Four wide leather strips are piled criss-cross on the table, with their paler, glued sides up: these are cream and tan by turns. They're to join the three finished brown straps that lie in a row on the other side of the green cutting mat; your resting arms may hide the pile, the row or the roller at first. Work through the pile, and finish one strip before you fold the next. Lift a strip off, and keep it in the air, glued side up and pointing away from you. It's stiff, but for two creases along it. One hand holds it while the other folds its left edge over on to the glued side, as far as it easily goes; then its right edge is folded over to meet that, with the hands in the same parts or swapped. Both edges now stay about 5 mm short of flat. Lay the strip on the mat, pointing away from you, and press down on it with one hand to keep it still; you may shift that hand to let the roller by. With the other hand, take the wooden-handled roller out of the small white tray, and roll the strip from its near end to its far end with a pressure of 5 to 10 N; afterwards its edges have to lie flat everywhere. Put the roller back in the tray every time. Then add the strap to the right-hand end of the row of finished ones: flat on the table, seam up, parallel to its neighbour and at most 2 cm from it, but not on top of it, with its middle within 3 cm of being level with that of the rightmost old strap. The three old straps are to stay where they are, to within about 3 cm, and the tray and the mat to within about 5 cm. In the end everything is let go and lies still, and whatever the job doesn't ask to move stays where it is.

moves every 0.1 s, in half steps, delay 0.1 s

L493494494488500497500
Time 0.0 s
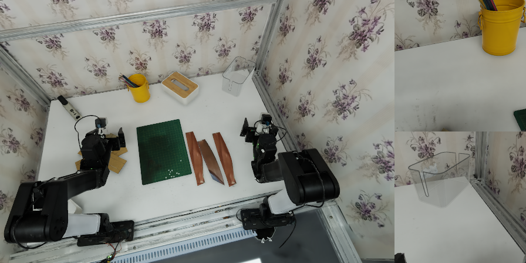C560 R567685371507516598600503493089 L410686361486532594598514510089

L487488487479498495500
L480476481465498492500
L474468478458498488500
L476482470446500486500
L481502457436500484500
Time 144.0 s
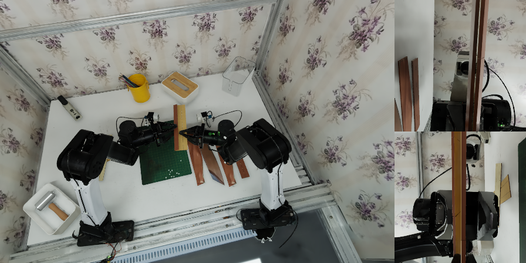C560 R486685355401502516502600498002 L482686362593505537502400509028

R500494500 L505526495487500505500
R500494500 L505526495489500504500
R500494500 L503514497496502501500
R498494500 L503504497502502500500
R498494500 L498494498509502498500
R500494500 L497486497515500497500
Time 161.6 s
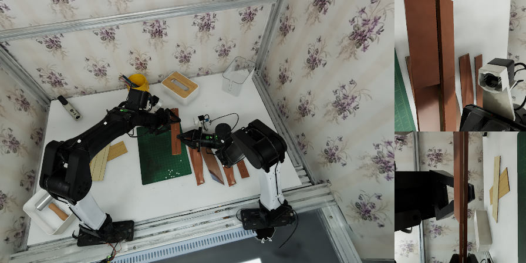C560 R482688350401502514502600498004 L480683363567571524571430509061

R485508493 L463550455469506573500
R487506493 L463542457471506573500
R489504495 L465532457473506574500
R489504495 L464528459473506574500
R493502496 L464524461473504574500
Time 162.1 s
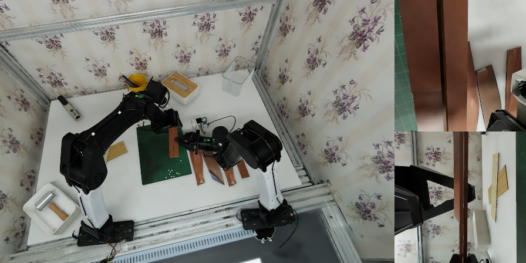C560 R480689349401502514502600498004 L480687361534593513593465510061

R495500497 L462522461474504572500
R495500497 L460518460476502560500
R495498497 L462512461479500549500
R495498497 L461506463482498533500
R494498499 L466502468487496524500
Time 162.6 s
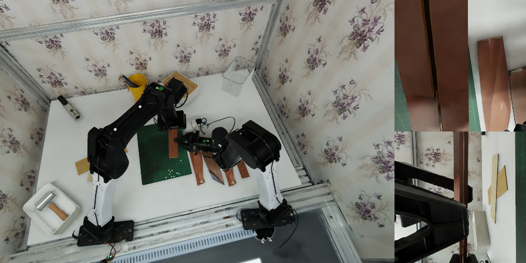C560 R480690348401502515502600498004 L479690360507600505599493507061

L472502471488494518500
L479500475489494512500
L482500478492496510500
L484502478492496510500
L487502483492496508500
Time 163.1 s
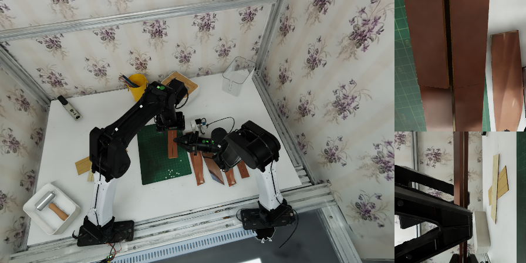C560 R479690348401502515502600498004 L477690358502600502600498509061

L492502488495498505500
L495502493
hold
hold
hold
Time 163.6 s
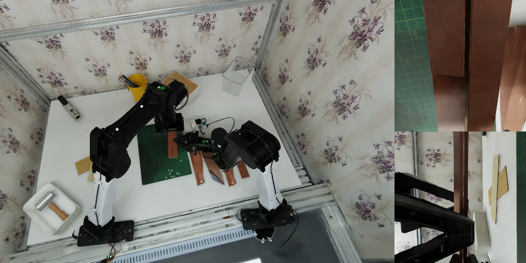C560 R479690348401502515501600498004 L476690357499600500600501510061

L500502498500500500495
L500502498500500500495
L500500500500500500492
L500500500500500500492
L500498502500500500492
L500498502500500500492
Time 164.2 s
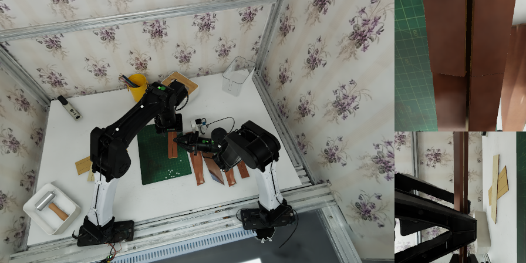C560 R479690348401502515501600498004 L476690357499600500600501510048

L500498502500500500492
L500498502500500500492
L500498502500500500492
L500498502500500500492
L500498502500500500492
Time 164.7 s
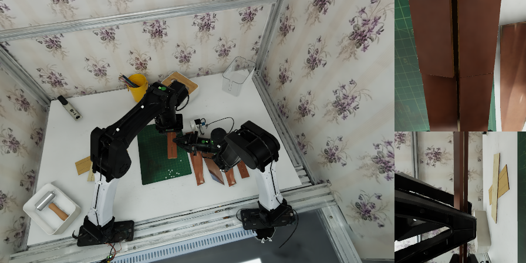C560 R479689348401502515501600498004 L476690356499600500600501509036

L500498502500500500492
L500500502500500498495
L500500500500500498495
L500500500500500498506
hold
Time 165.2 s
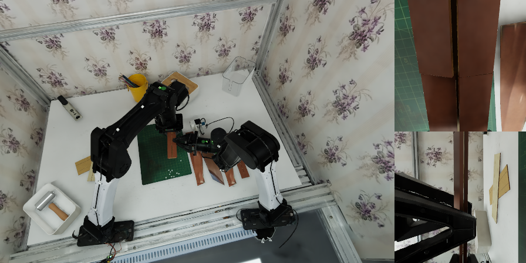C560 R479689348401501515501600498004 L476690356499600500600501509035

hold
hold
R502502500500500500526
R502502500500500500526
R502500500500500500519
L502496502
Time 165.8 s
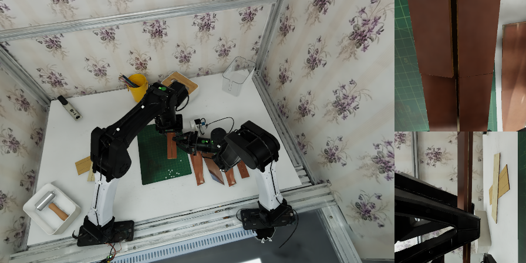C560 R479689348401502515501600498029 L476691356499600499600501509035

L504494501
L502494500
R516500500 L502494500
R533502501 L502494500
R556504508501498496500 L502494500
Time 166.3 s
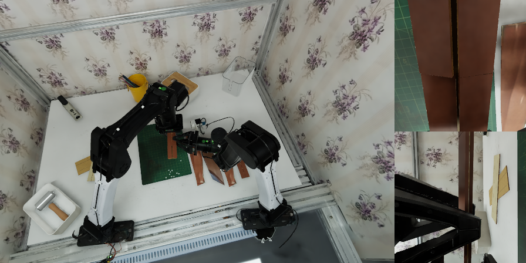C560 R481690349401502516501600498029 L476691356499600499600501509035

R569504511502496492500 L500494500
R548508525503488478493 L500494500
R521512533502480466493 L500494500
R495518540499474457491 L497508495
R489532541497472450494 L494520490
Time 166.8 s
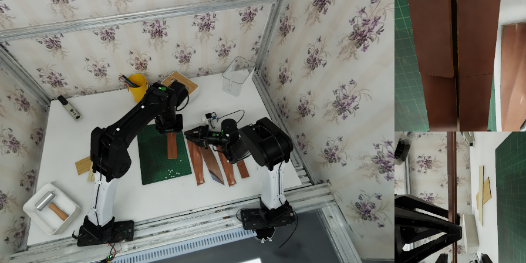C560 R489690359402513514513599502021 L476691356499600499600501509035

R495556534488474444491 L486544482
R502570527483474441494 L482560482
R505572522481474438493 L482574482
R508584518479476438495 L484580488507500497500
R515588507479478440500 L492572498509500496500
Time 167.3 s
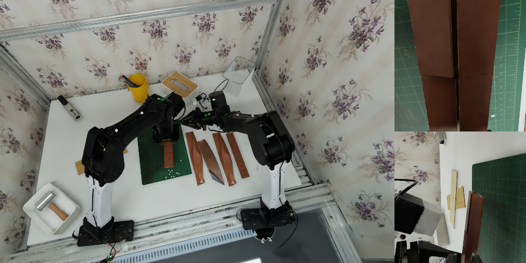C560 R485693374409541502541591509007 L471703349497600495599504510035

R518580500478482444500 L500562508512500494500
R520560482481486459500 L505546515512502494500
R519540471483490474500 L506534518509502496500
R514526464485494484500 L505530515507500495500
R508516473488496489500 L502534511
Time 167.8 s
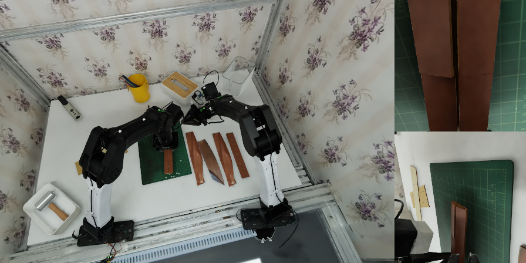C560 R487702376419559494559581507006 L471712349499600500600501510035

R504510480492496492500 L498532502
R502508484493496494500 L498522502
R500504490495498497500 L498518500
R499504494 L498518498
R499504496 L497518495
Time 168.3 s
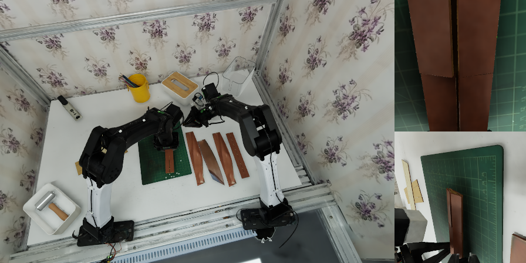C560 R488703375421561491561579505006 L471714350501600502599499510035

L497518495
L495518495
L495516495
L497514495
L497512495
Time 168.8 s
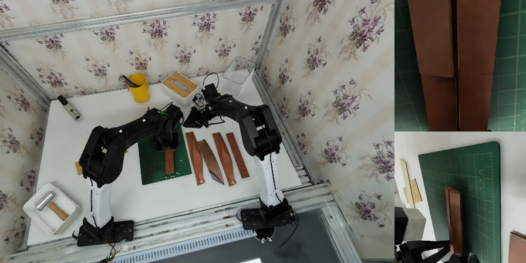C560 R489703374422561491561579504006 L471715350500600501599500510035

L498508498
hold
hold
hold
hold
L500498500502500500523
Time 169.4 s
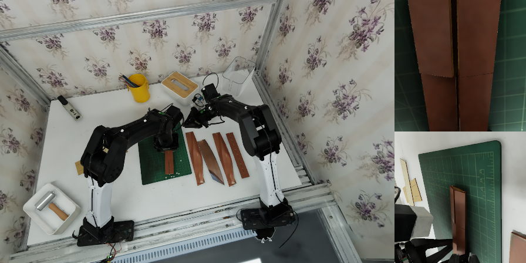C560 R488703374422561490561579505006 L470716349500600500600500510035

L500498500502500500523
L500498500500500500514
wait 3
L500482500504500501500
L500464500508500502500
L500430502514500503500
L497396503522500503500
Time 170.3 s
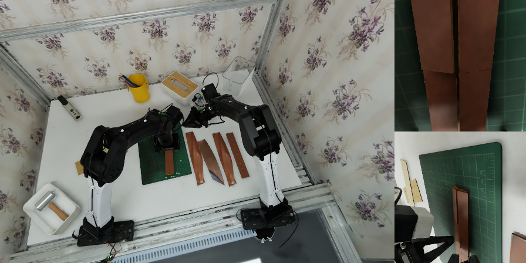C560 R488703374421561491561579505006 L470716349499600500599501510057

R486502499 L466374507530496503500
R472504498 L438368511534490504500
R447510498 L392400508532482505500
R433516497 L359438507524478510500
R424520499 L343466506520476511500
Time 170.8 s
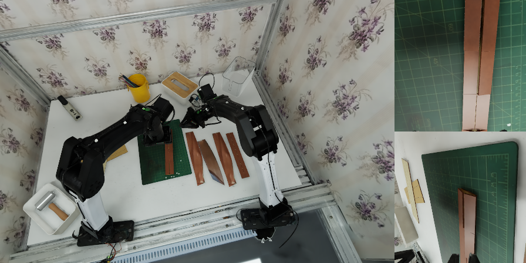C560 R481704373421561489561579505006 L457696349498599516598499517057

R421520503 L349468513521478509500
R437524508 L358462511525482508500
R453528510502506500500 L361456508529482507500
R477534511502506498500 L362458494529482509500
R489536512 L364460484526482510500
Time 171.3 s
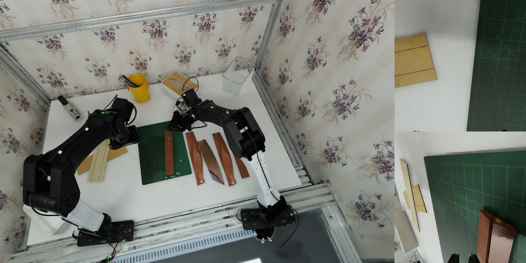C560 R468709372421561489561579505006 L426693347490597522593501536057

R497524512 L367464470526482512500
R500512510 L369466460526482512500
R501504506 L374468449524482513500
R501504504 L377468446524482513500
R502504502 L385472437522482513500
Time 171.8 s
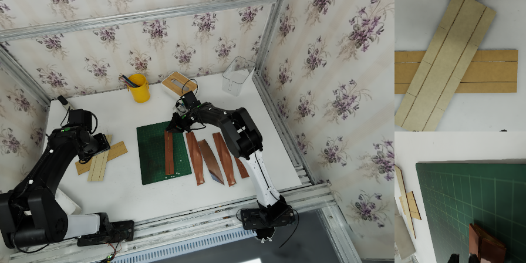C560 R468712373421561490561579505006 L398689335480594529585501553057

R502506502 L393478427520482513500
R502506500 L406484417520482513500
R502506500 L414488409518482512500
R502506498 L425494403516482512500
R502506498 L433496399516482512500
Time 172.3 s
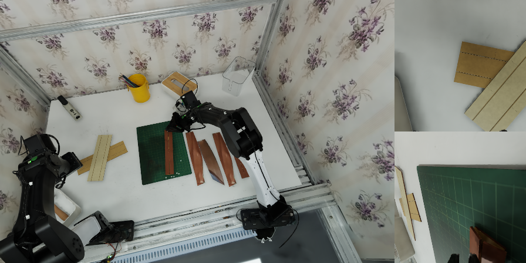C560 R468712374421561491561579506006 L377689312469590529571502571057

R503506497 L446502396514484511494
R503506497 L455504391513484513494
R503504497 L470506405511488513491
R502504498 L482506416510492512494
L488504442508498510494
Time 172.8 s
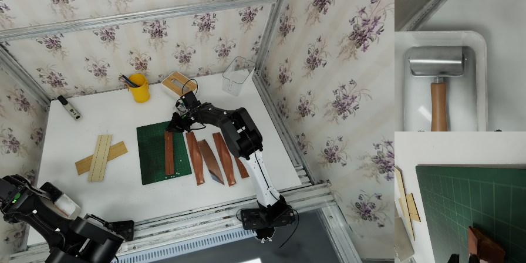C560 R468712374421561491561579506006 L368693286460588524553501585047

L493500459506502510500
L495496487506508508500
L497494503505510507500
L497492512505510507500
L497492512505508507500
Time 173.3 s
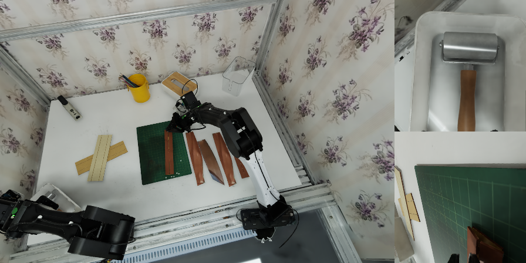C560 R468712374422561491561579505006 L368694279458588524551501586044

L497492512505506505500
L497492512505504505500
L496492509505504505500
L496492507503502505500
L495494505
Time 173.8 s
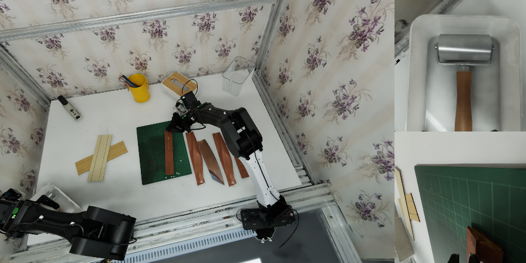C560 R468712374422561491561579505006 L368693280458587527553500585044

L495496503
L496498501
hold
hold
hold
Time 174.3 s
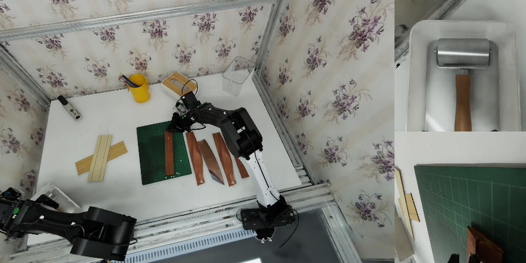C560 R468712374422561491561579505006 L367693281456586527554501584044

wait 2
R503508495
R506518491
R506524491500498502500
R505520497
R505524497
R505526495
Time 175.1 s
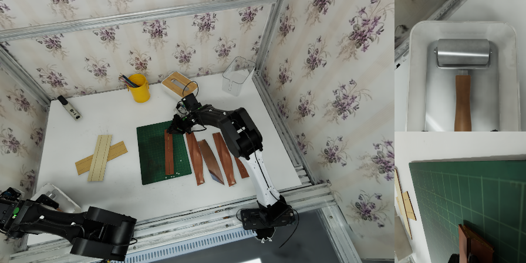C560 R469714373421561491560580506006 L367693281456586527553500585044

R507532495
R509536496
R509534496
R511534496
R511534496497502493500
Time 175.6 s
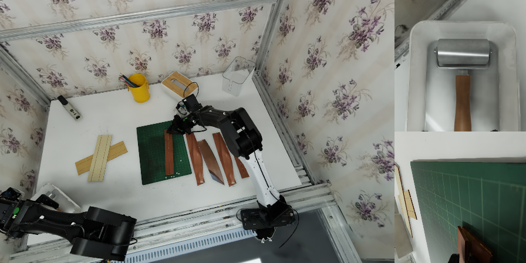C560 R468715373420559490558581507006 L367693281456586527553500585044

R511534496497502493500
R511534496498502491500
R511532496498502491500
R510530494497502493500
R510530494497502493500
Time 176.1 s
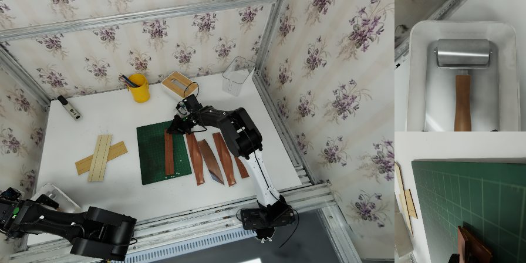C560 R468715373419558490557582507006 L367693281456586527553500585044

R510530494498502491500
R511530496496502491500
R511528496496502491500
R511528496496502491500
R510526494496502491500
R510526494496502491500 L492512506505500507500
R510526494496502491500 L484524515508502512500
R511526496496502491500 L472542526514502522500
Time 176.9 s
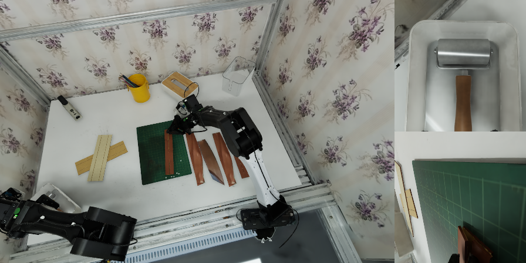C560 R468715373419557490557582507006 L368696281456585527553501585044

R511524496496502491500 L455546537520502531500
R511524496496502491500 L456524531518502529500
R510524494496502491500 L450512530518502529500
R510522494496502491500 L448504529516502528500
R510522494496502491500 L459510526514502522500
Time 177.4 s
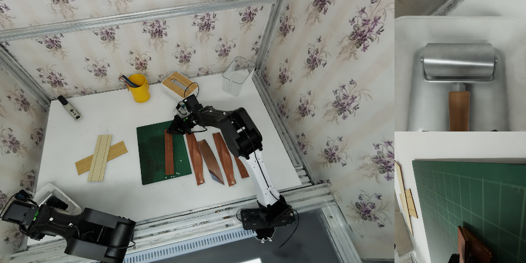C560 R468715373419557490557582508006 L364706284447578533553501584044

R509522496496502491500 L470512522511502517500
R509520498498502491500 L469504518509502514500
R509518498498504491500 L472504514509502514500
R509518498497504493500 L477502513508502512500
R511516498498504491500 L481500512506502510500
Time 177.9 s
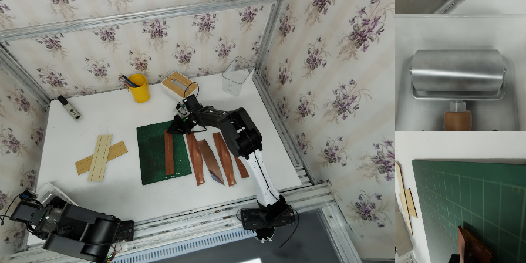C560 R468715373419558490557582508006 L362713286445576534554501584044

R511516498498504491500 L481498510506502510500
R511516498496504491500 L485502511506502508500
R511514498497504493500 L488508510505502505500
R511514498497504493500 L488508510505502505500
R509514498498504491500 L488500510505502507500
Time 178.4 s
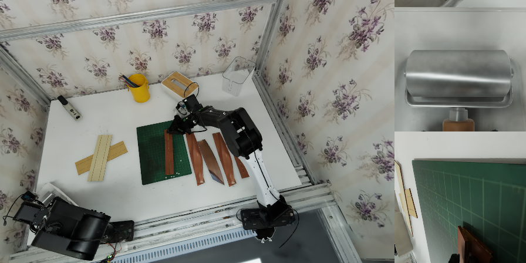C560 R468715373419558490557582508006 L360715287444575535554501584044

R509512498498504491500 L490494508505502507500
R509512498497504493500 L494496507
R511512498498504491500 L497496505
R511510498498504491500 L497496505
R509510498498504491500 L497496505
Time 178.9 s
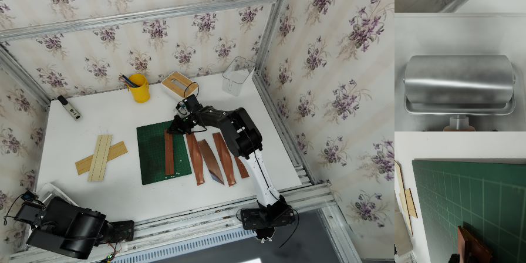C560 R468715373419558490557582508006 L360715287443574535554501584044

R511508498497504493500 L497496505
R511508498497504493500 L499498504
R511508498498504491500 L499498504
R509506498498504491500
R509506498498504491500
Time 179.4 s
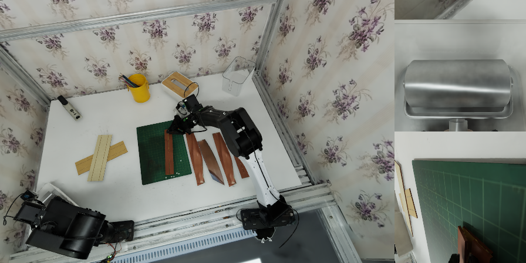C560 R468715373419558490557582508006 L359715288442573537554501584044

R511506498497504493500
R511504498497504493500 L500500500500500498460
R511504498498504491500 L500500500500500500460
R509504498498504491500 L498500498500500500477
R509502498497504493500 L500500500500500500478
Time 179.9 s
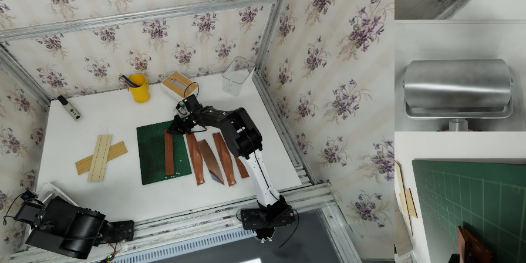C560 R468715373419558489557582508006 L359715288442573537554501584022

R511502498497504493500 L500500500500500500478
R509500498498504491500 L500500500500500500478
R509500498498504491500
R509500498498504491500
R511500498497504493500
R511500498497504493500
R511500498497504493500
R509500498497504493500
R509500498497504493500
R509500498497504493500
R509500498497504493500 L498484502
R509500498497504493500 L493468503
R509500498497504493500 L488444506
R509500498497504493500 L479420510
